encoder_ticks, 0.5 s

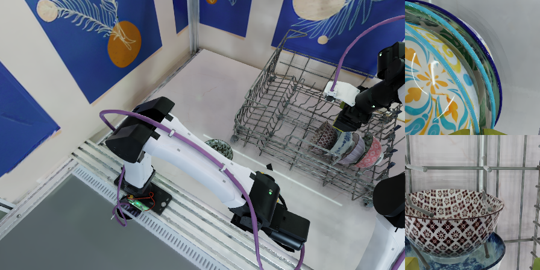R joints 18 129 139 -82 -10 -73, 460 -127 200, 24 27 -93, 97 3 26, 58. L joints -84 104 79 -63 -24 7, 106 -21 96, 40 2 -92, -92 -2 -40, 4. Camera -119 -10 707, 48 31 -82, 54 -84 -1
2257,3511,3634,1115,1936,1212,58,1098,3228,2941,1332,1779,2123,4

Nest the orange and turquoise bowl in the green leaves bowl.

2257,3511,3634,1115,1937,1212,56,1098,3228,2945,1328,1780,2123,26
